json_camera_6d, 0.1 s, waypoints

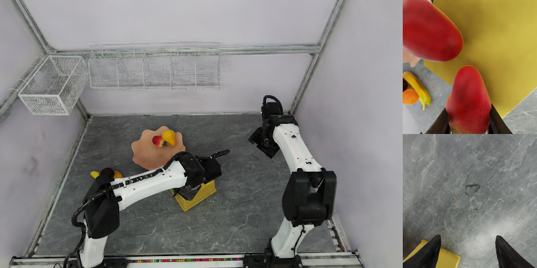R 242 56 891, 0 36 93, 75 62 -24, 66. L -79 201 826, -27 32 91, 78 62 1, 39. Camera 892, -1 -63 -77
{"right": {"position": [0.242, 0.056, 0.891], "rotation": [0.664, -0.697, 0.269, 0.748, 0.619, -0.242], "gripper": 0.066}, "left": {"position": [-0.079, 0.201, 0.826], "rotation": [0.564, -0.714, 0.415, 0.781, 0.624, 0.013], "gripper": 0.039}}

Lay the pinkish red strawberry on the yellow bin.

{"right": {"position": [0.242, 0.057, 0.891], "rotation": [0.660, -0.699, 0.275, 0.751, 0.614, -0.244], "gripper": 0.066}, "left": {"position": [-0.077, 0.198, 0.825], "rotation": [0.552, -0.734, 0.397, 0.798, 0.603, 0.007], "gripper": 0.034}}
